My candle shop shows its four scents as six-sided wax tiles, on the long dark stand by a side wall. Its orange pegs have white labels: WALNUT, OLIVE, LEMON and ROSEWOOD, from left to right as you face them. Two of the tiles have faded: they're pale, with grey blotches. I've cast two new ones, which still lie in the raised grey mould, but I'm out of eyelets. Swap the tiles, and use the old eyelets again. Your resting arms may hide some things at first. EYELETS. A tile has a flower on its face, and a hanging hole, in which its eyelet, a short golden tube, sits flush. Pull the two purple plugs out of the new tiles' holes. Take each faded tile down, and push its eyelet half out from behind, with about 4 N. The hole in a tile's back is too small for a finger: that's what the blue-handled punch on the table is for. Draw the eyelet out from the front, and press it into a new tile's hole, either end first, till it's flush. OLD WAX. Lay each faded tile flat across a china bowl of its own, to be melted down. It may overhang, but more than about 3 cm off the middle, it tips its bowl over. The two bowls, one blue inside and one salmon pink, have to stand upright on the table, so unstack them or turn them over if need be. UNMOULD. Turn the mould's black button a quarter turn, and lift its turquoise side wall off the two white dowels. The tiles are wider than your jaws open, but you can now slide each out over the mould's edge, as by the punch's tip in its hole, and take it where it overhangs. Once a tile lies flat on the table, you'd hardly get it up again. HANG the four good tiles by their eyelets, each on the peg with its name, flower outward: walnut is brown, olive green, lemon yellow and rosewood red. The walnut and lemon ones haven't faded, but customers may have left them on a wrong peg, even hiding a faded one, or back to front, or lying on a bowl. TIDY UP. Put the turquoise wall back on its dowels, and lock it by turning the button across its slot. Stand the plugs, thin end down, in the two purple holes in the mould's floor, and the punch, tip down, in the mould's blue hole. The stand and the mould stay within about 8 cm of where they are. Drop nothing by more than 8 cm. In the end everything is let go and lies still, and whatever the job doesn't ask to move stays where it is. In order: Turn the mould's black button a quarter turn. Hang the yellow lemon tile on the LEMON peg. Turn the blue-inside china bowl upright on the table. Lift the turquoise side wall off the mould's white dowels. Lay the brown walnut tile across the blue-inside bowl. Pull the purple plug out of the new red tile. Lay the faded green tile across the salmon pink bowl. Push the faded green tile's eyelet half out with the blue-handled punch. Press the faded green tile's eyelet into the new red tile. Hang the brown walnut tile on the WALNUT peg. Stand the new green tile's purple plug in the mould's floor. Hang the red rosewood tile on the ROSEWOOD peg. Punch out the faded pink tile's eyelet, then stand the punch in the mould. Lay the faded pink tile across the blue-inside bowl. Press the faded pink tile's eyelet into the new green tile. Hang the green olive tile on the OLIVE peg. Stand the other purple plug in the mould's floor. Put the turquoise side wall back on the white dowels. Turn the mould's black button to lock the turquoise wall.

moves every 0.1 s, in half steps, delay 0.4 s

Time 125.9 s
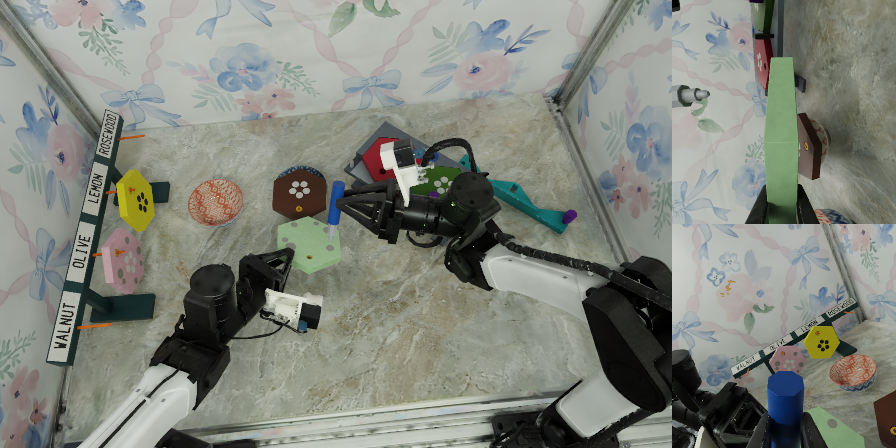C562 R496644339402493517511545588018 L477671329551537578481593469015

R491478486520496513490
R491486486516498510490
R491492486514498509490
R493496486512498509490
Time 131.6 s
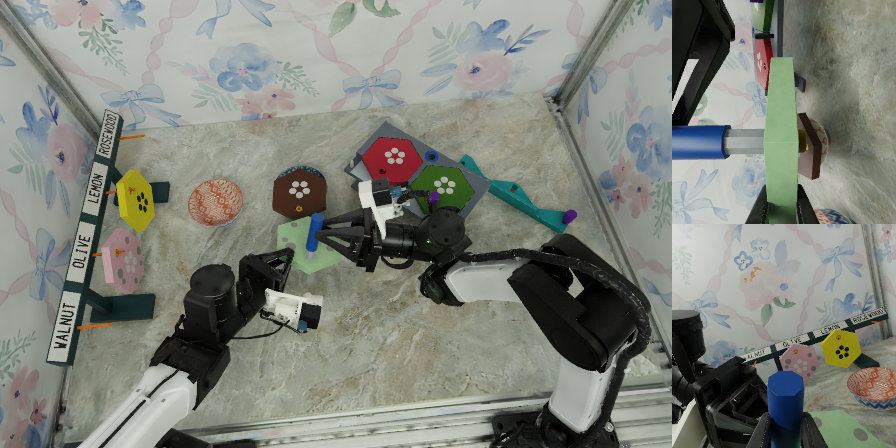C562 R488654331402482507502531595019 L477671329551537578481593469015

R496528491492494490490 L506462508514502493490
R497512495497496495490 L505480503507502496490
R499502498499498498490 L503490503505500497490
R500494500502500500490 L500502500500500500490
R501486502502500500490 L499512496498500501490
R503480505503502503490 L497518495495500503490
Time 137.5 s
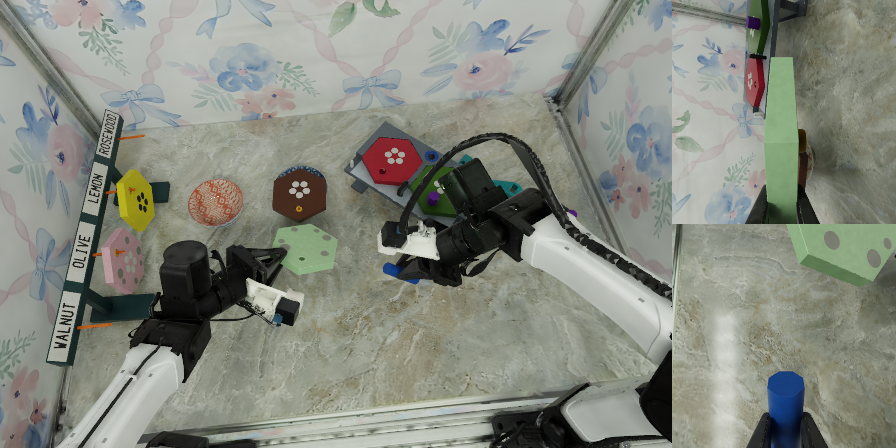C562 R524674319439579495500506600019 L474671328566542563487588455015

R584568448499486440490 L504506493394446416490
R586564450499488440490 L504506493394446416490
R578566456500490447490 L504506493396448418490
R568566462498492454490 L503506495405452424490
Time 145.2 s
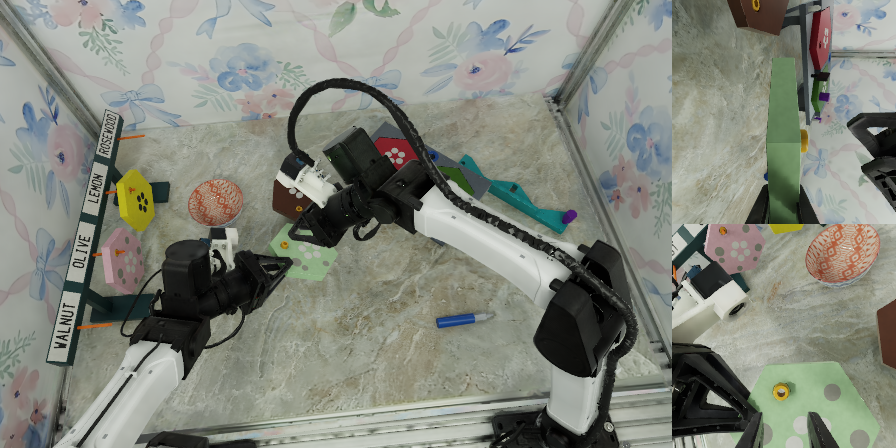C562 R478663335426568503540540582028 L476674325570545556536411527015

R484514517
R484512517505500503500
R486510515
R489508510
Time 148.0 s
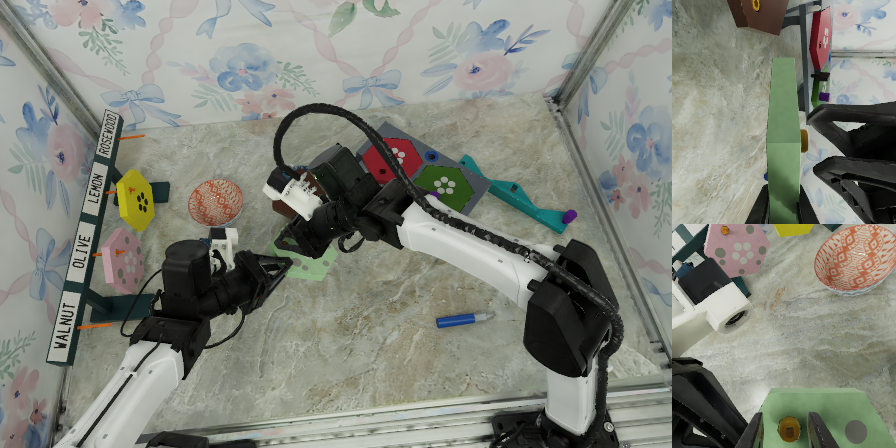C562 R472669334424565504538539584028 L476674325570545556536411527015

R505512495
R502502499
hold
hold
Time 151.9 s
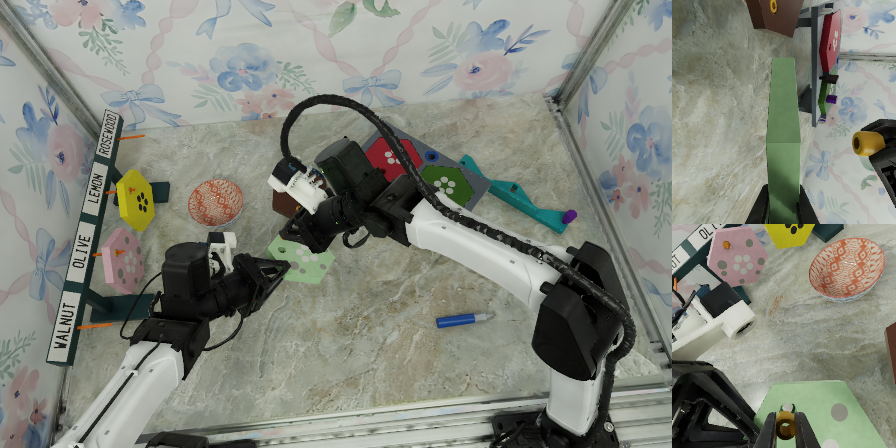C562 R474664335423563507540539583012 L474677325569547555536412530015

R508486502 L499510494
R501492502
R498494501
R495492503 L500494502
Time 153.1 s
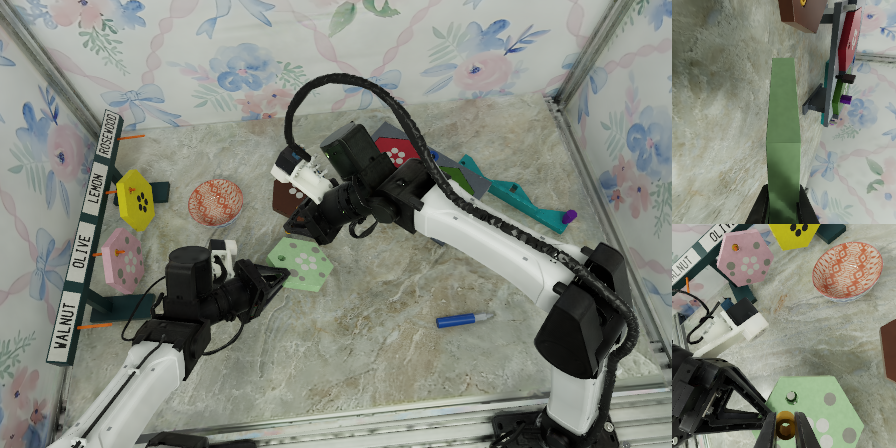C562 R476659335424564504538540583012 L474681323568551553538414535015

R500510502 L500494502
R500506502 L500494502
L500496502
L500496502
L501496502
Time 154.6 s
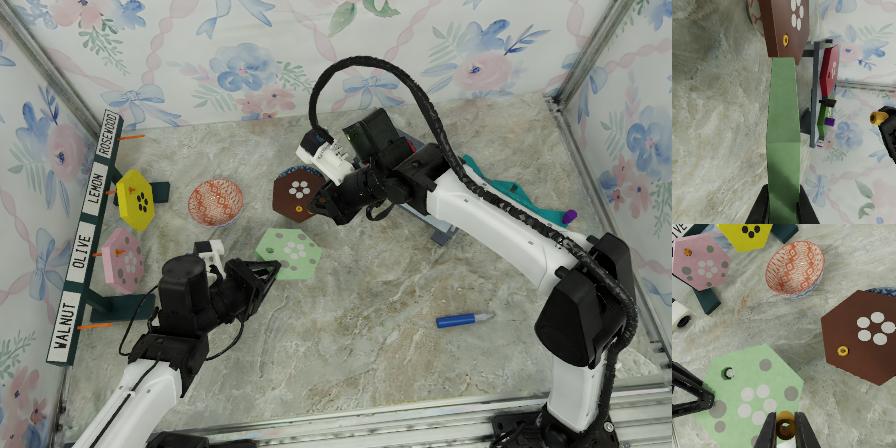C562 R486662348429569515551535579012 L470677325558546567532411534015

R568512571509524479490 L467494525512456494490
R566512571509524479490 L465494527512456494490
R568514571509524478490 L462494530513454495490
R568516569507524477490 L464496533513454495490
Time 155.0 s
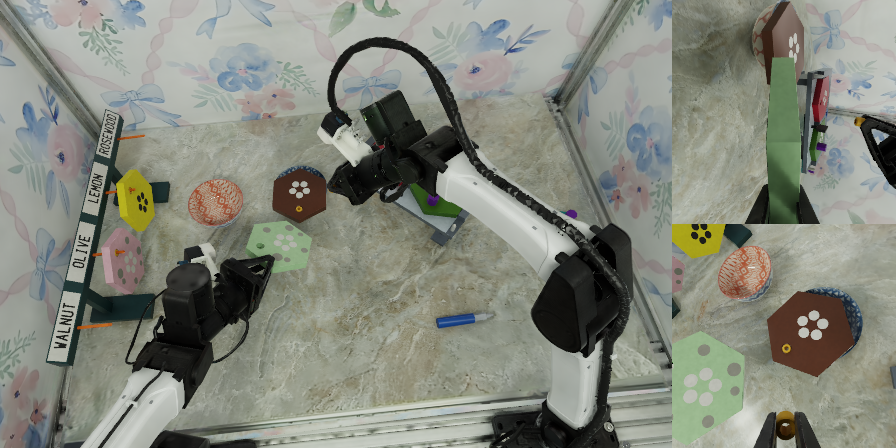C562 R496664360437573525562528574012 L467676328546544577526410535015

R568516569507524477490 L464500533512454494490
R561530555501518480490 L458502540513450495490
R554542541496514481490 L453500544515444495490
R542556522490508481490 L450498554519438496490
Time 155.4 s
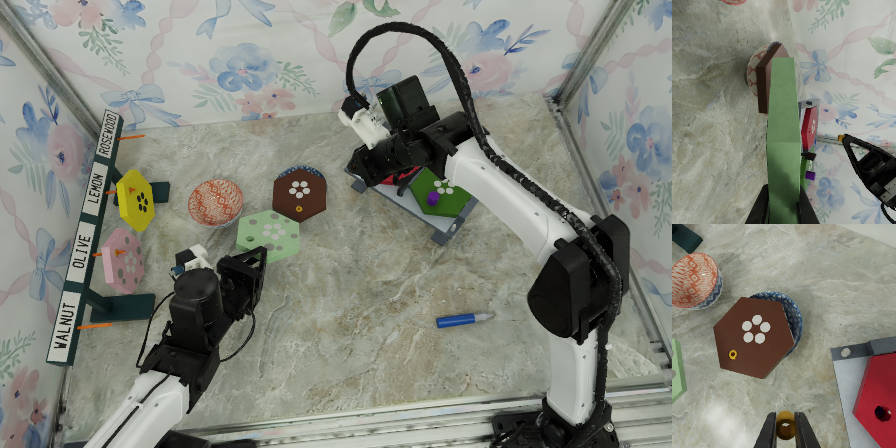C562 R505666372446577535571520567012 L463674332532539587519408534015

R531562509488504483490 L447490560522436495490
R518540502491502486490 L446476565528434494490
R513518499496502491490 L445464569532434493490
R510498500501502494490 L448462566532434493490
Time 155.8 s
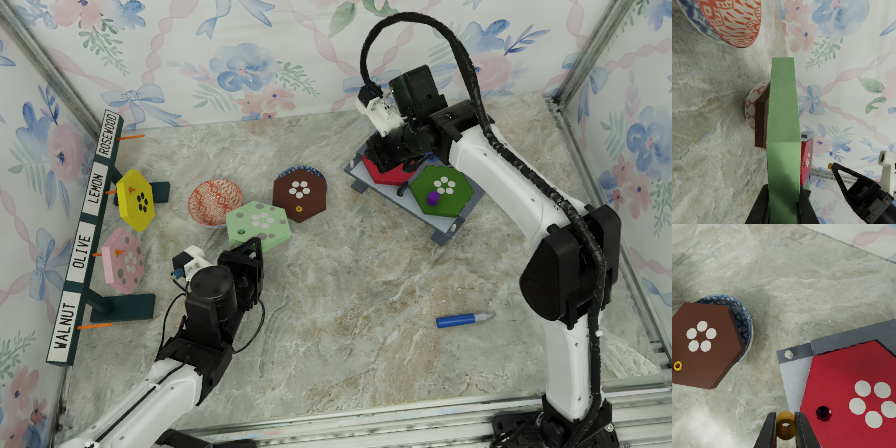C562 R513671381455580539578514561012 L459676337514536592513407534015

R508490500 L447470562530434493490
R508490500 L446478555528434494490
R508490500 L447486551526434496490
R506490499 L449496544524436495490
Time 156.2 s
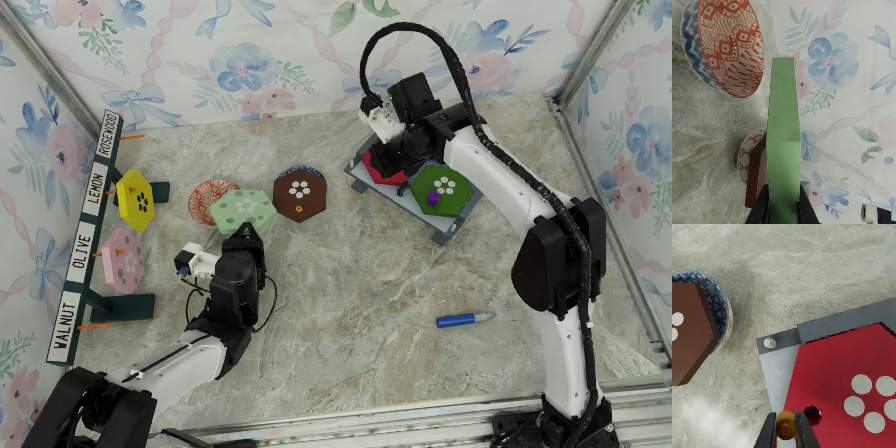C562 R516679381459584535579514560012 L454678348488530595507405530015

R504490499 L453504536521442497490
R502490499 L460508522517452498490
R500490498 L470520505511464496490
R500488498 L479528493507474497490
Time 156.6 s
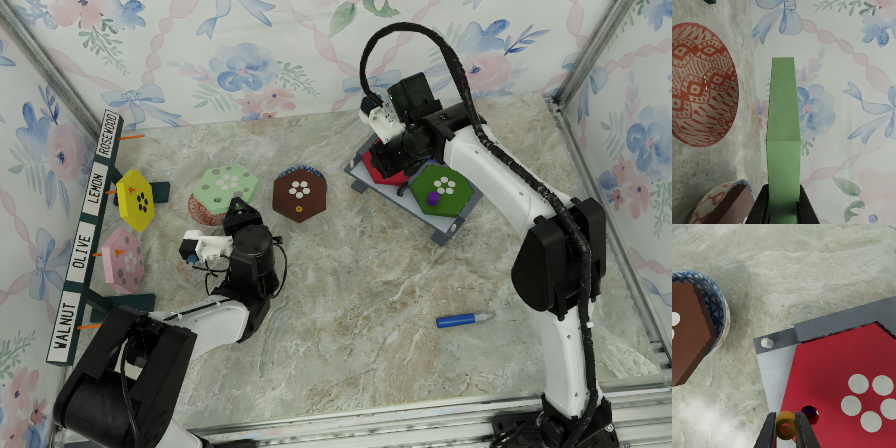C562 R516679382460585535579512559012 L448675359462519591500402520015

R498488500 L484534490505482497490
R498488500 L488538491502486499490
R498488500 L492536492502488499490
R500488500 L494534492502488499490
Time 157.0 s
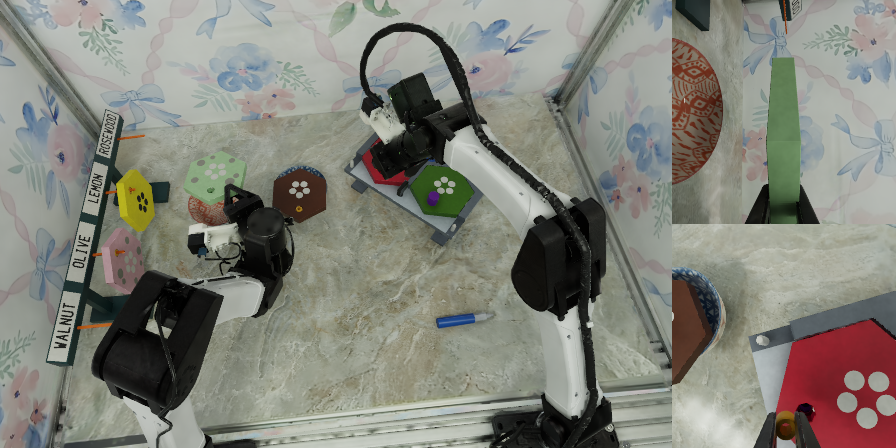C562 R517679382462585536580511559012 L444675365446512583496401512015

R500488502 L494532492500490498490
R500490500 L494532492500490498490
R498494500 L496528493500492500490
L496526493500492500490
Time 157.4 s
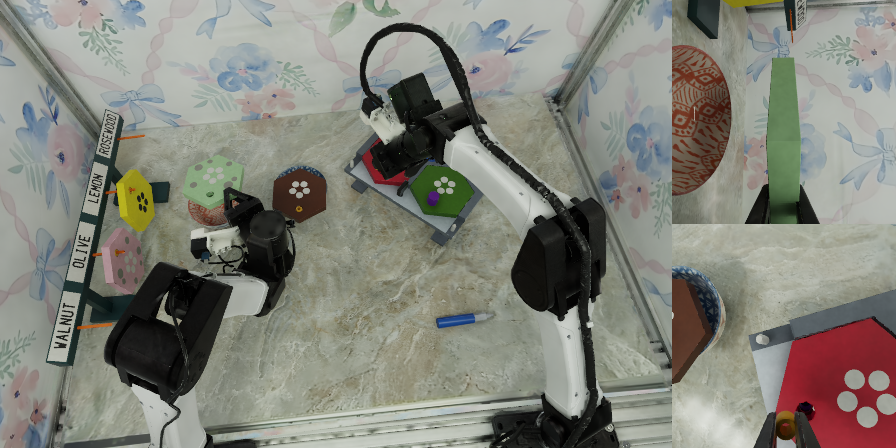C562 R517679381462585535580511559012 L443678365443511581496401510015

L496522491498492500490
L494520490498492500490
L494518490498492500490
L496520491498492500490
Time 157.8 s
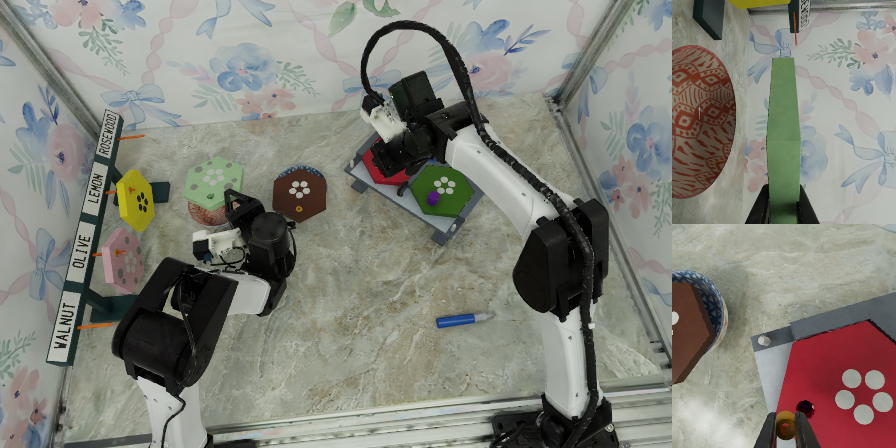C562 R517677381461585536580511559012 L442680366442510581495400508015

L496520491496494499490
L497516493
L499508496
L500506498
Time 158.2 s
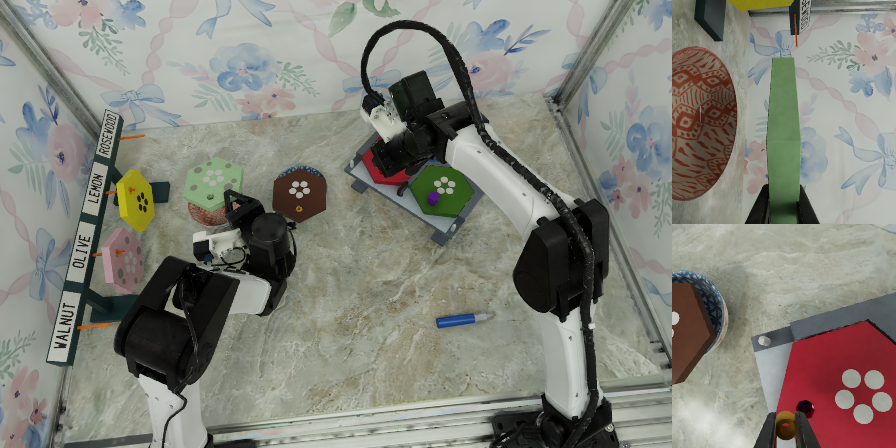C562 R517677381461585536580511559012 L442681365441509580495400508015

L500506498
L502504499
hold
hold
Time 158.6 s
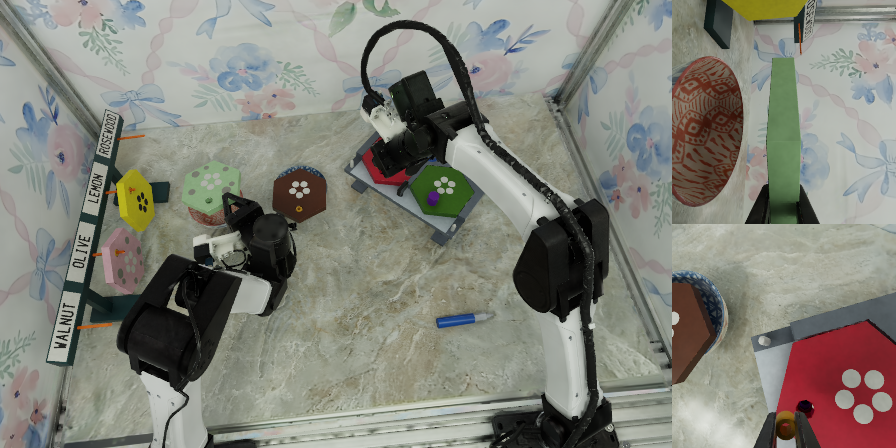C562 R517677381461585536580511559012 L441682365439510578494400508015

hold
hold
hold
hold
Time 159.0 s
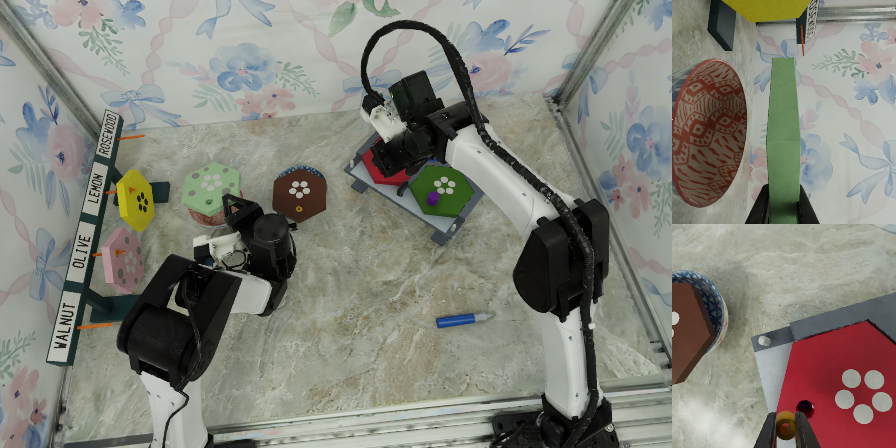C562 R517677381461585536580511559012 L441683364438511578494401509015

hold
R502510500 L505512495
R506518501 L508526492
R508526502496498499490 L509536488
R510528500 L505544487
R508520502 L499536487
R508526500 L494526490
R507530497 L494520492
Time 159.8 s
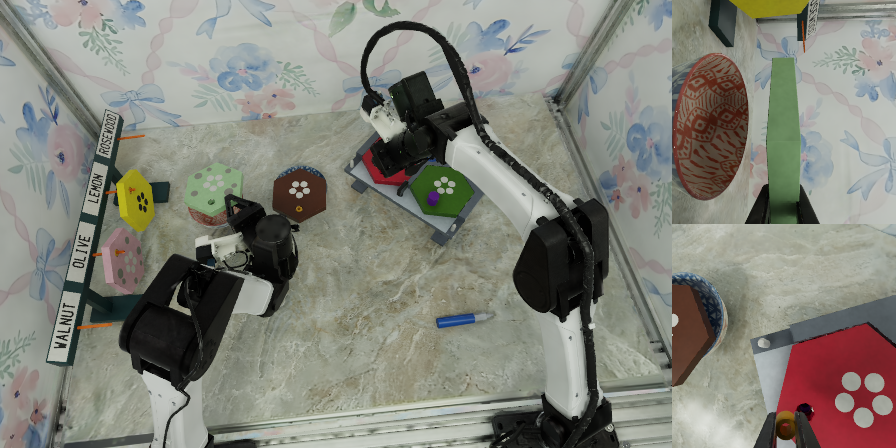C562 R517678382461585537580511559012 L442684364439511579494401509015

R507530497 L494522492
R506522499 L494526492
R506514501 L494526492
R504510501 L496526493
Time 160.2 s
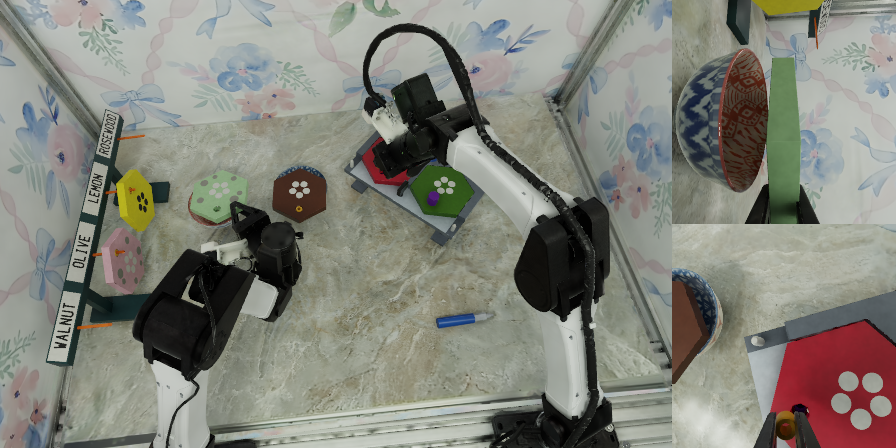C562 R518680382461585536580511559012 L443689364440511579495401510015

R504510499 L496518493
R502512499 L496512493
R502512499 L496510493
R502510499 L496510493
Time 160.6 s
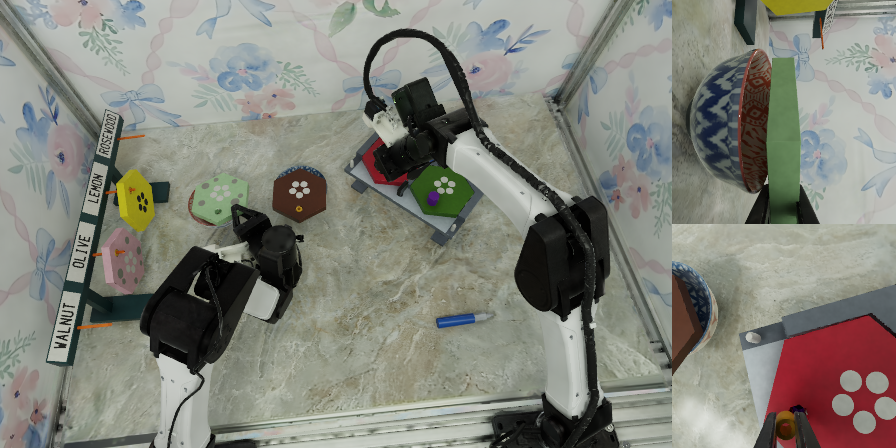C562 R518682382461585536580511559012 L443692363440511579495401510015

R502508499 L494510492
R500508498 L496510493
R500506498 L495508495
R500504500 L497508497
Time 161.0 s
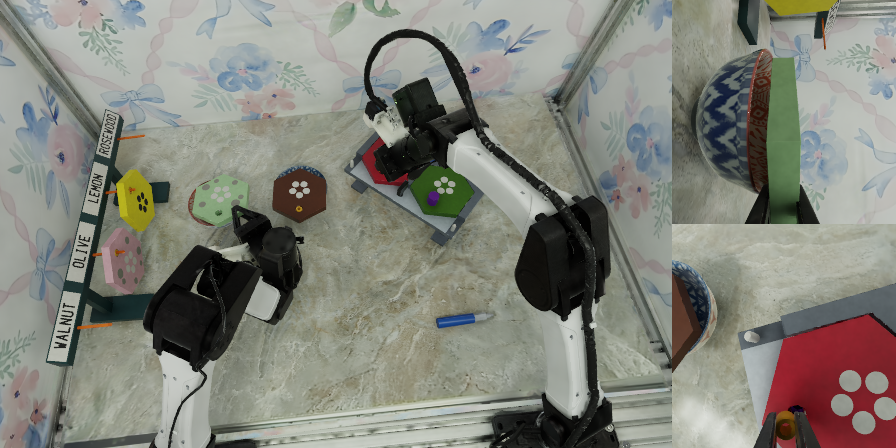C562 R518682382461585536579512560012 L443692363440511579494401509015

L499508498
L499506498
L499506498
L499506498
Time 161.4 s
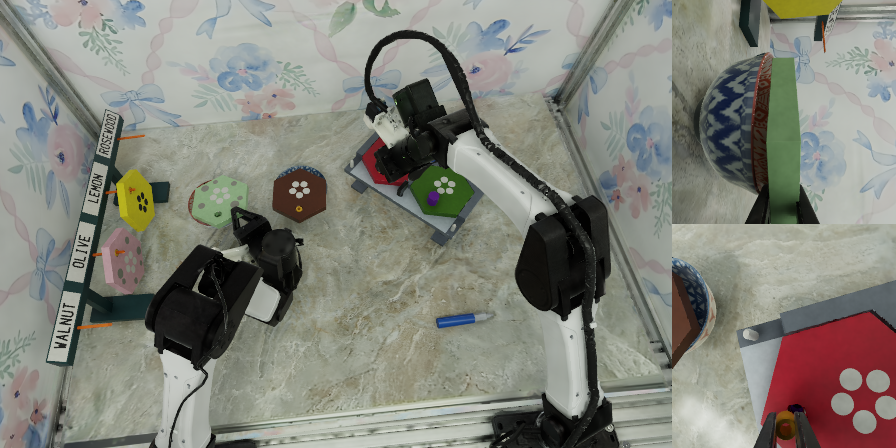C562 R519683382461585535579512560012 L443693363439510579494401508015

R500506500 L499506498497500503529
R500508500 L499506498497500503529
R500512500 L498506500497500503522
R500516500 L500506500
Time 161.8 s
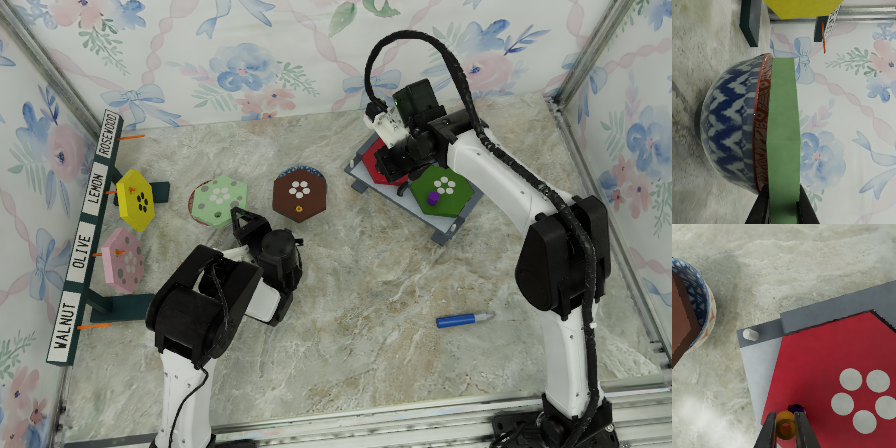C562 R519683382461585535579512560012 L443693363439510579493401508015

R502520499497500497490
R503524497495500497490
R505526495493500496490
R506532493491500496490
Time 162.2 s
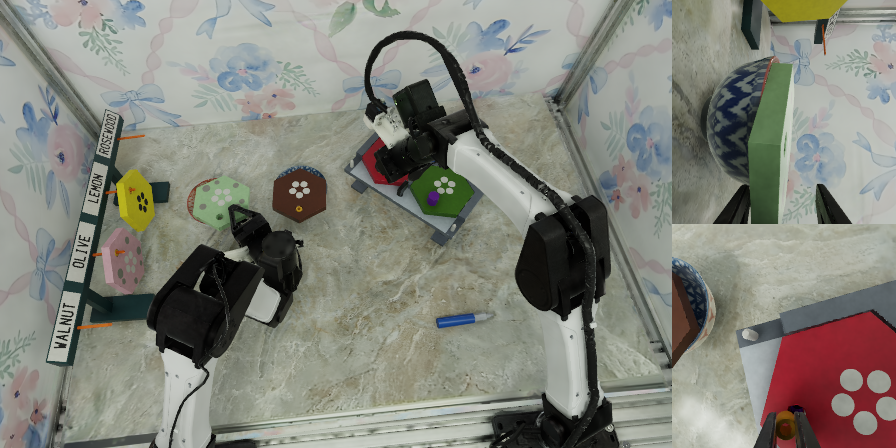C562 R519683382461585535579512560012 L443693362438510578494400508042

R511530498493500494490 L511498490
R513530505493502494490 L522498476
R517524508495502495490 L529494464
R518520512497504493490 L534486459
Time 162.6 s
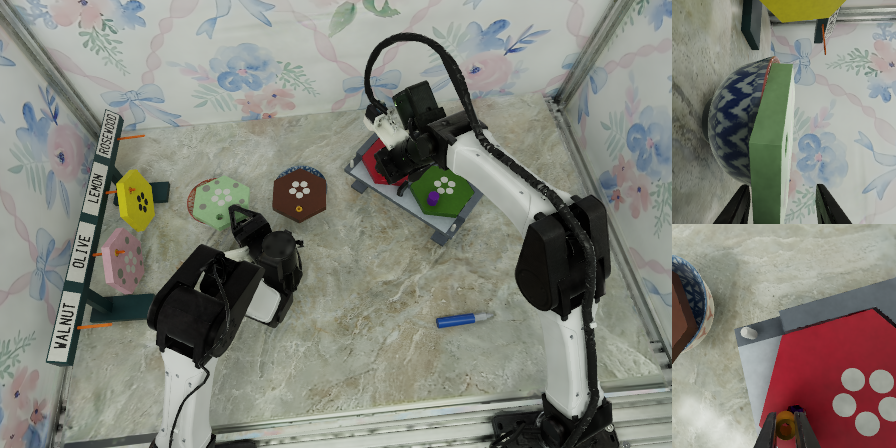C562 R519684382461585535579512560012 L443693362438510578495401509042

R516520510499504494490 L531452464507498496500
R513520507500504492490 L528418468510498494500
R511520505500504492490 L545416474507502496500
R509520504502504490490 L564434474502506499500
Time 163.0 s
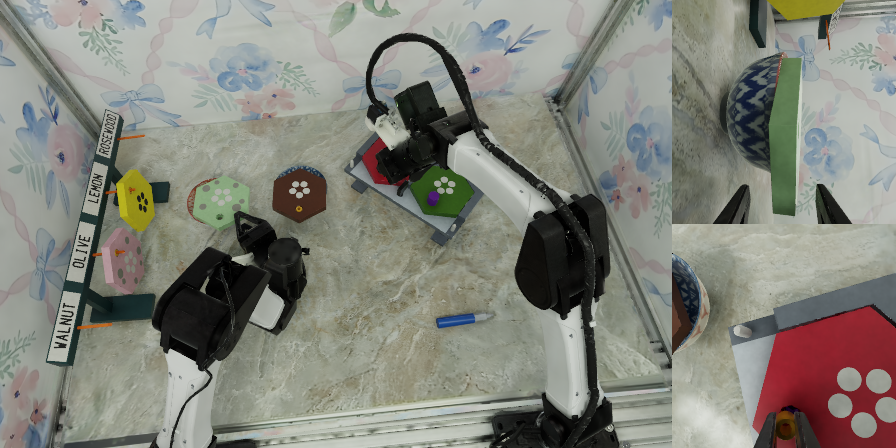C562 R520685382461586535579512560012 L446696358440512579497401512042

R509520504505502489490 L578468473493510504500
R510520502505502487490 L582488474488510507500
R512518501507504487490 L583484480490508506500
R513514499507504487490 L584478483495506503500
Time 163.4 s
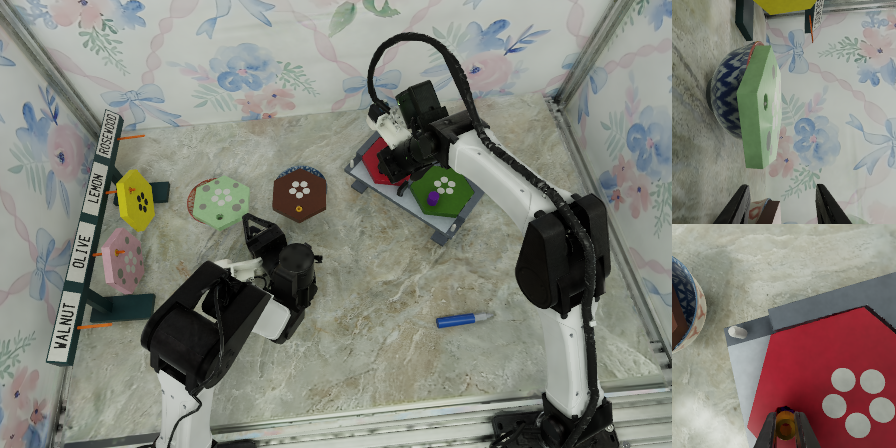C562 R520685383461585535580512559012 L453687354442510581498401511042

R513510499507504489490 L556476488
R513514497505504487490 L553486492502500499500
R512516494503502486490 L557498495502496499500
R511518490503502486490 L572506498502496499500
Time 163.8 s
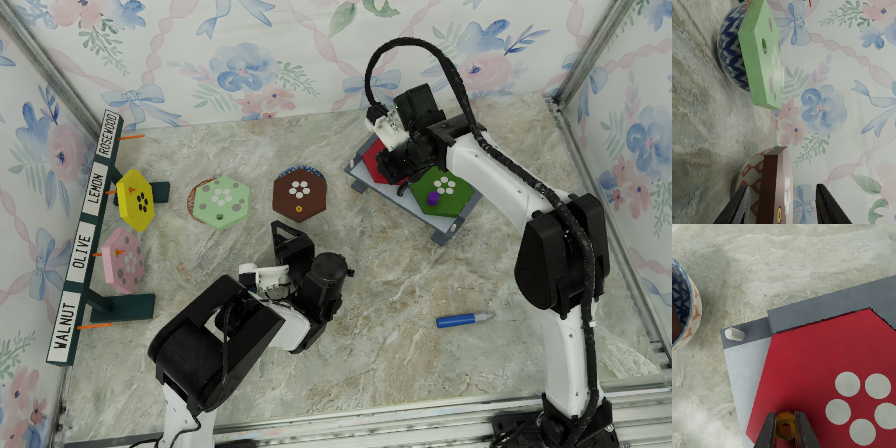C562 R520686383463585537579509560012 L467688349448514584506402520042

R512518493501504488490 L556510497
R511526486499502487490 L549524503
R510536482495502487490 L546532513504492499500
R511538480495502487490 L544530521507492497500
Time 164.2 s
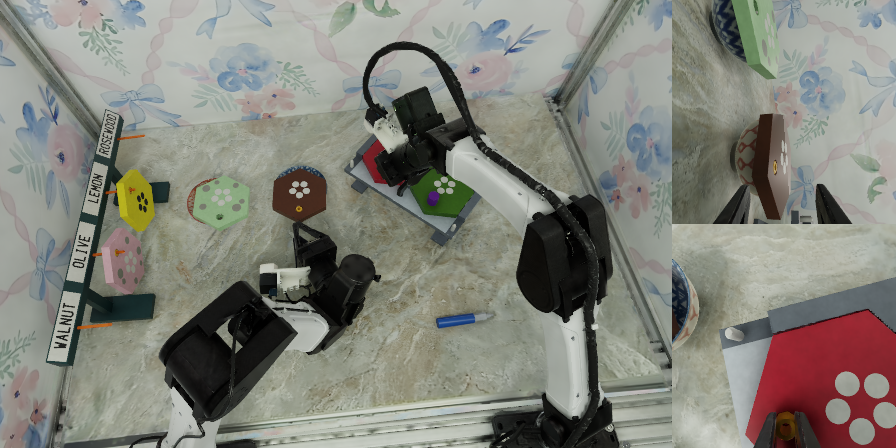C562 R520686383464585539579505561012 L478687348450514586508402520042

R506548473489500487490 L517520533507492496500
R504554466484498488490 L489502537508494494500
R504556464482498490490 L483488537510494492500
R502558464482498490490 L485484531510496492500
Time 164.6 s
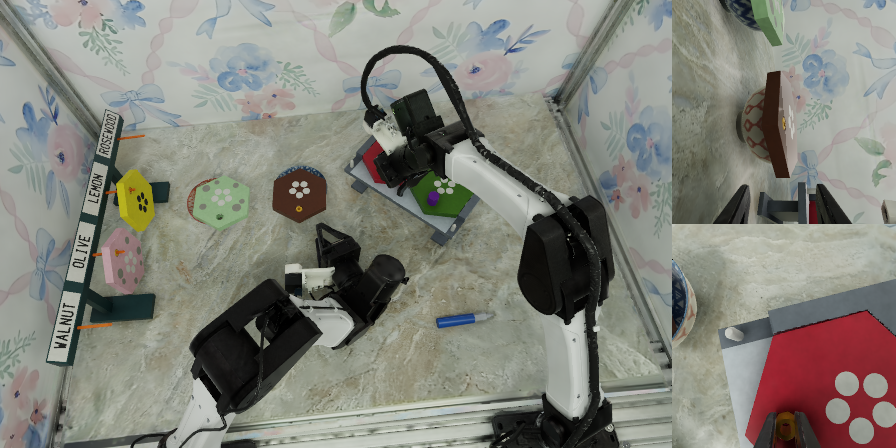C562 R520686383465584542579503561012 L488692350451514586509403521042

R502558464481498492490 L497488522508498494500
R501546469485498492490 L505490513506502493500
R502538476487498493490 L506492512503502495500
R501530480491500494490 L506492512
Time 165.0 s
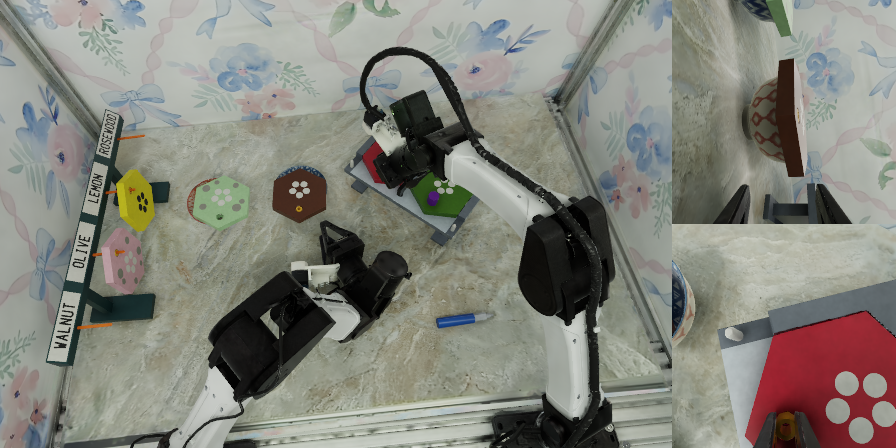C562 R520686383466584542579502561012 L488695353449513585508402519042

R500524484493500496490 L506494510
R499520485495500497490 L504494509
R499514487 L501496506
R500510492499500498490 L499498504
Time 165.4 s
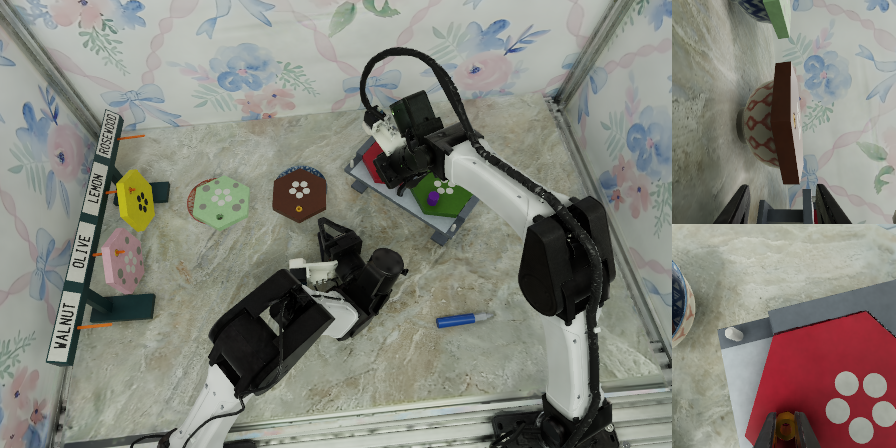C562 R520686383466584543579502561012 L488694354449512585507402518042

R499504494
R499502496500500498490
R499502496
R499502496
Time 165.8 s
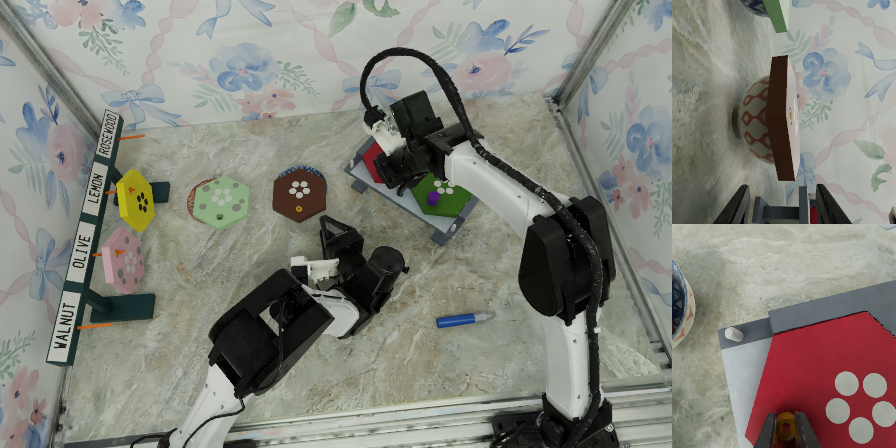C562 R520686383466584543579502561012 L488694355449512585506402517042

R499502496
R499502496
R497502495
R499502496
R499502496
R499502496
R499502496
R499502496
R499502496
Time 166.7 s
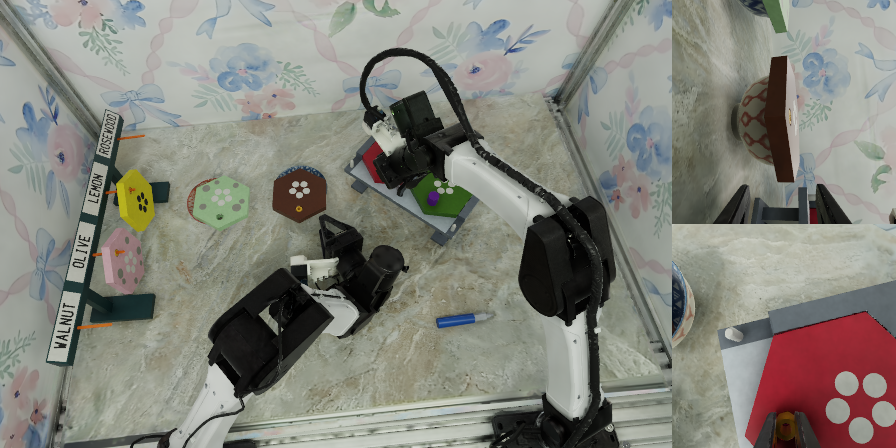C562 R520686383466584543579501561012 L488694356449512585505402517042

R499502496
R499502496
R499502496
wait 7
R497502493 L487502513505498497500
R494504490 L474506525512496494500
R493506488 L468508534516496493500
R489506485 L469510536516498493500
R484506480 L480500534516502493500
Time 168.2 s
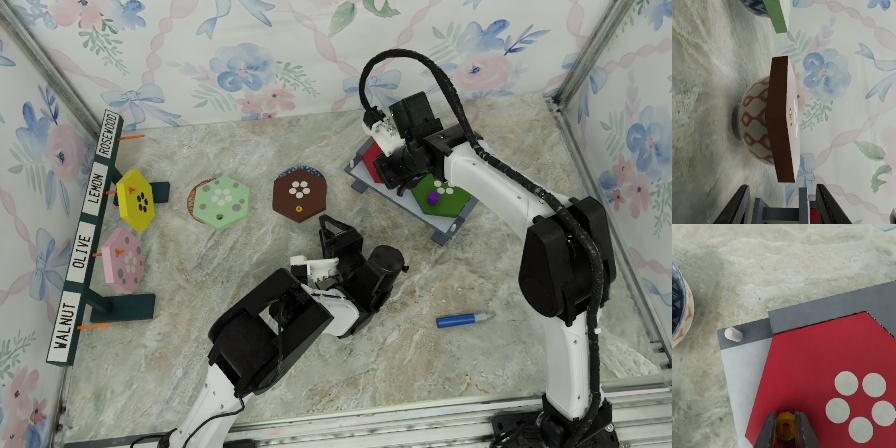C562 R520686383466584544580500561012 L488694356449512585505402517042

R479506475 L488490536518504492500
R476506470 L496486526516506493500
R477506468 L501492515509506498500
R477506468 L505496503504506501500
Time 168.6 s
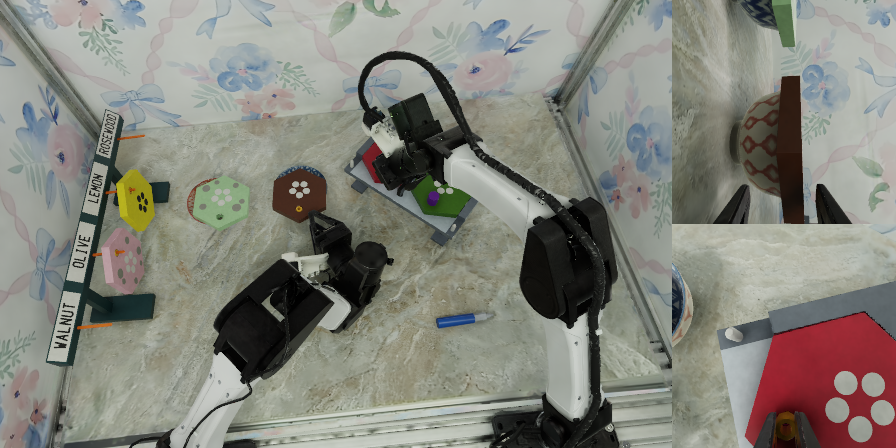C562 R519686383467583545580499560012 L482696360446509584501401511042

R477506468 L508500502
R483506476 L506502499
R485504478 L506504499
R485504478 L504506499
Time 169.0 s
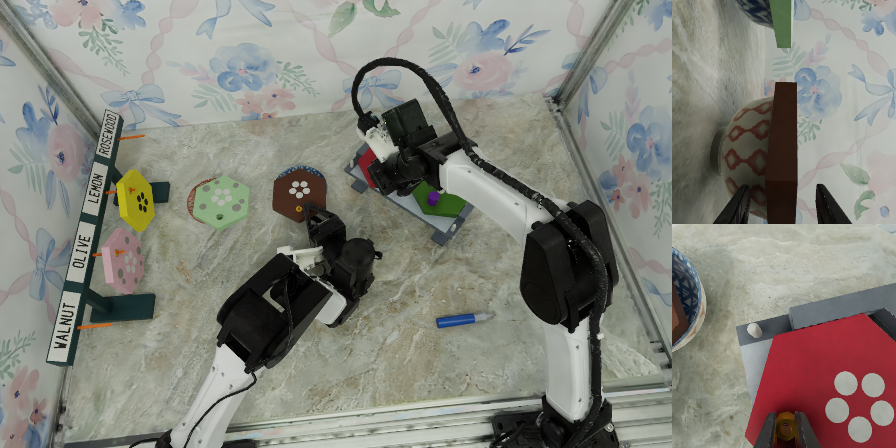C562 R517686380467583545579498561012 L480694364446505584497400504042

R485502478 L504508499
R483502476 L502506499
R483502476 L502504499
R483502476
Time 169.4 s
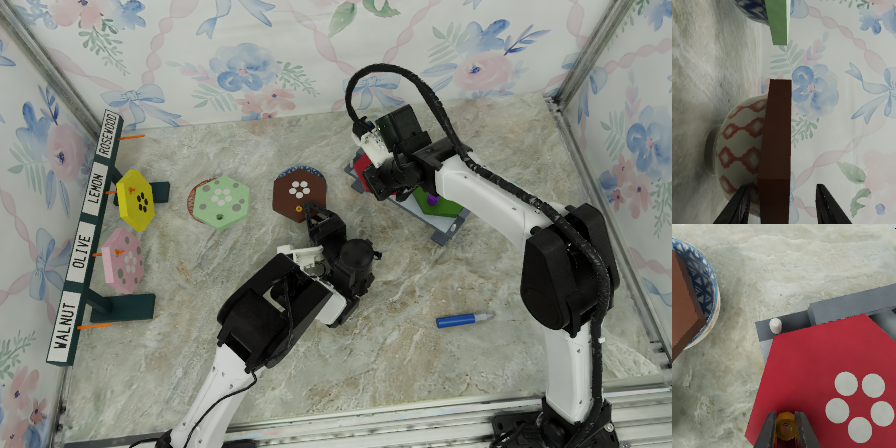C562 R515686377467583545579498561012 L481694364447504585498400503042

R488500481
R491500486
R496500491
R498500491
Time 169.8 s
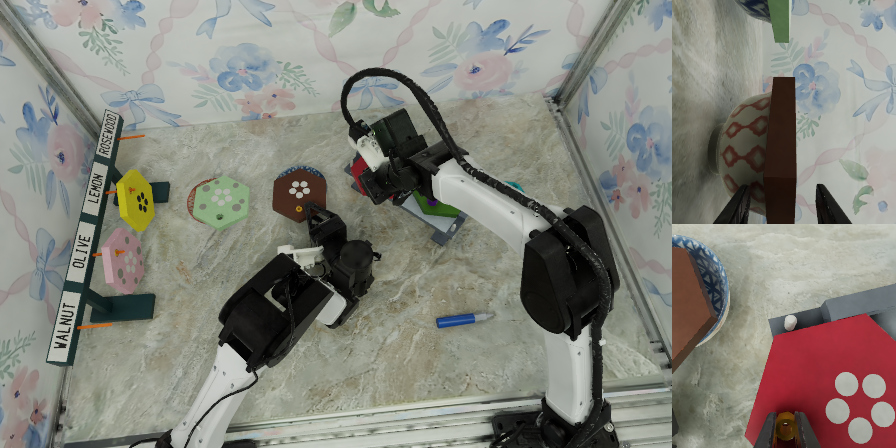C562 R513686375467583545579498561012 L481694364448504585498400504042

R498500491
R498500491
R497500493
R497500493
R497500493
R497500493
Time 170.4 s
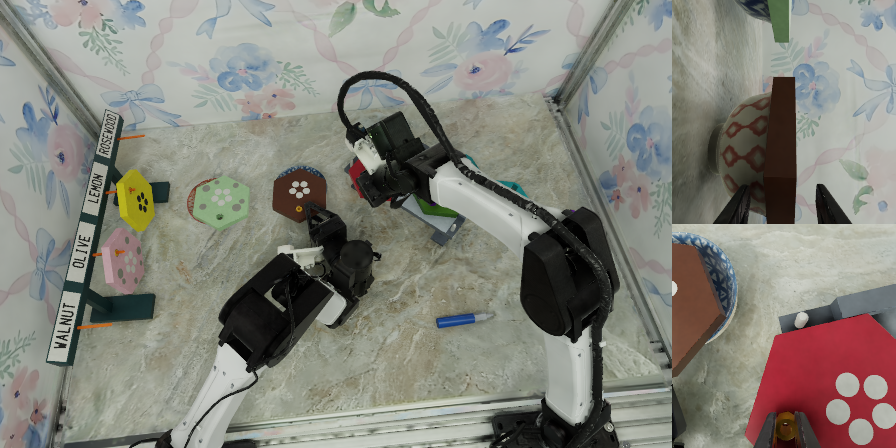C562 R512686374467583545579498561012 L481694364448504585498400504042

R497498495
hold
hold
hold
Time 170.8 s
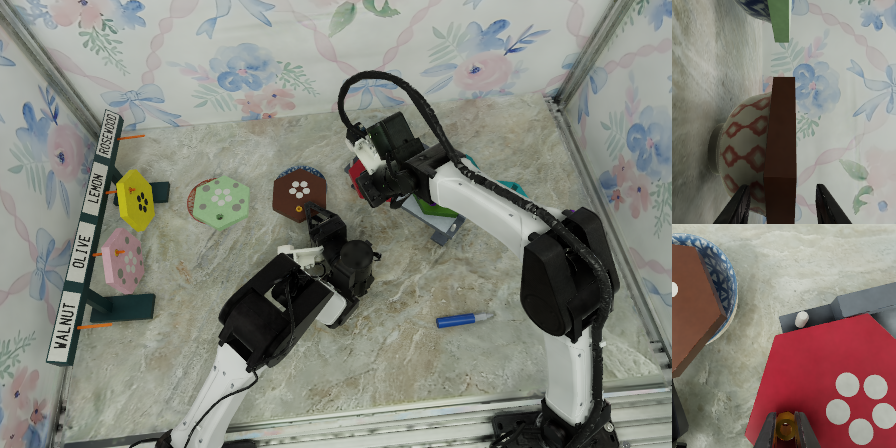C562 R512686374467583544580499560012 L481694364448504585498400504042

hold
R500498502500500500516 L500500500500500500460
R500498502500500500516 L500500500500500500460
R500498502500500500514 L500500500500500500480
R508498510 L500500500500500500487
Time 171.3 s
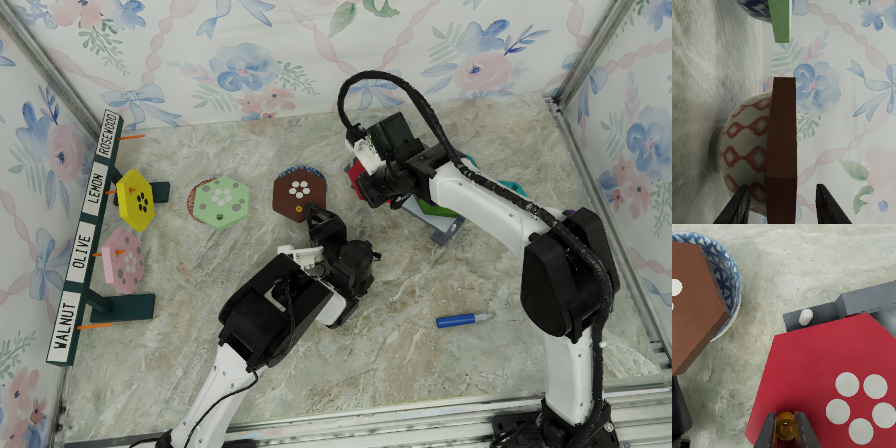C562 R511686373467584543580500561012 L481694364448504585499400504042

R508498510 L500500500500500500487
R508498510 L500500500500500500487
R508500510
R506500510
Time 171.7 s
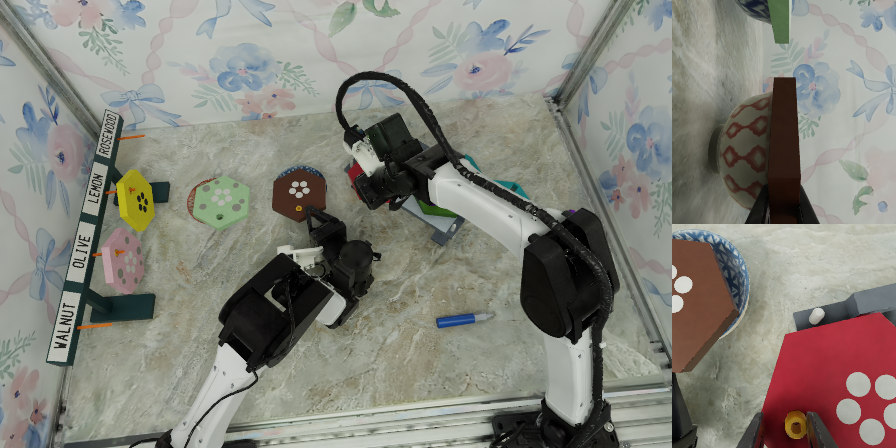C562 R510686372466584542579501562027 L481694364448504585498400503015

R504500507
R503500507
R501486506
R501470506
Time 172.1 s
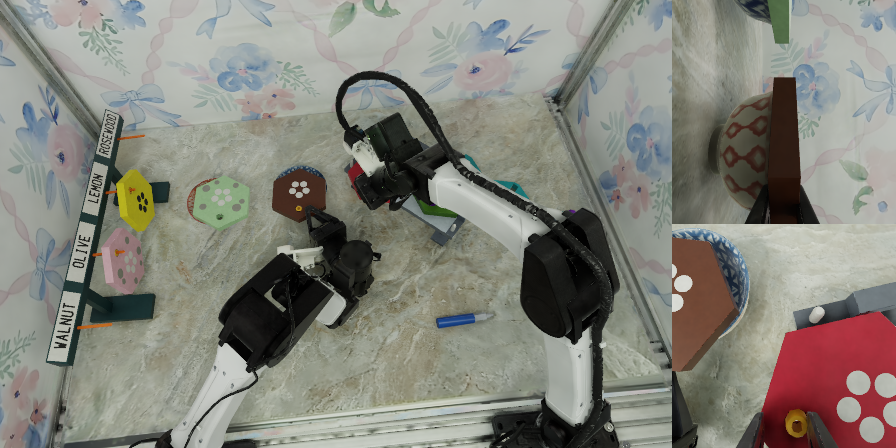C562 R510686372466584542579501562027 L481694364448504585498400503015

R498456508
R495442513507502504500
R497438514509502504500
R502438511509502504500
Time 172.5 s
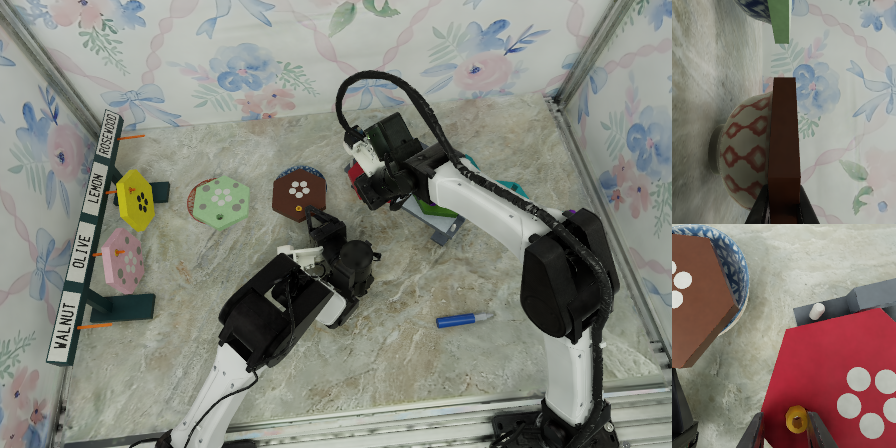C562 R511686371467585540579502562027 L481694364448504585498400503015

R527438500509502506510
R551434491510502509510
R572430484514502511506
R579434479516494512500
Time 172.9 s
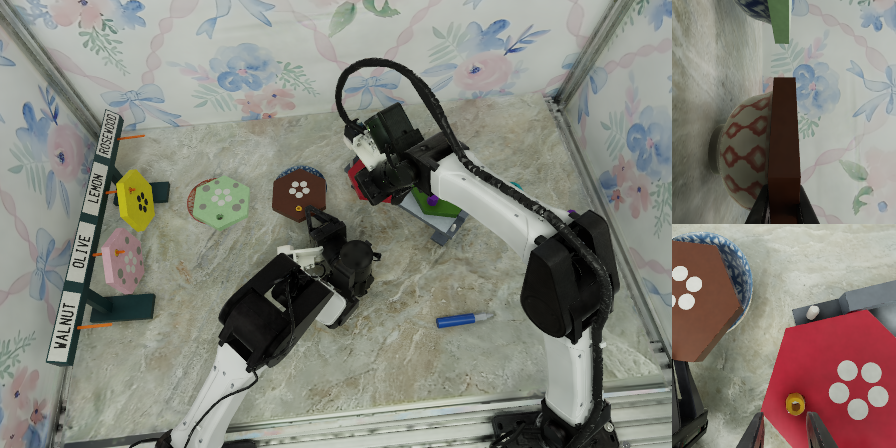C562 R511681370468586539579502562027 L481694364448504585498400503015

R572444480517484514500
R566454482519478515500
R536464494518480512500
R533464491520476513500
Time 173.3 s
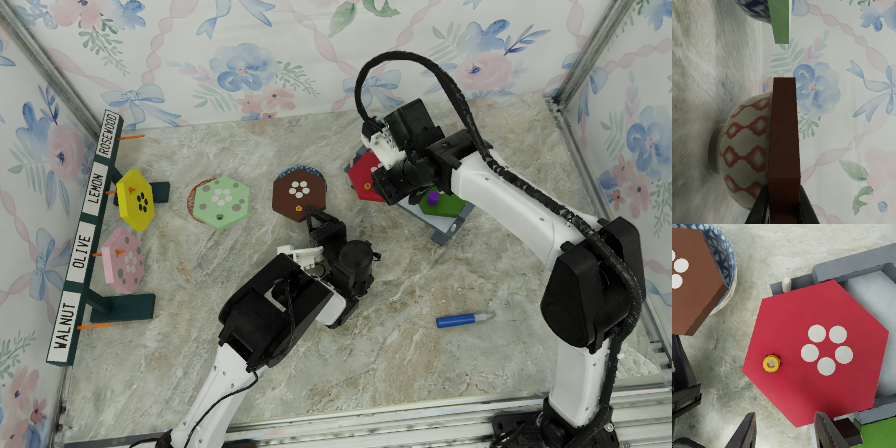C562 R521677367470587539581502559037 L481694364448504585498400503015

R539464491522472513500
R554468478520468513500
R539464491522476511500
R532468493522474511500
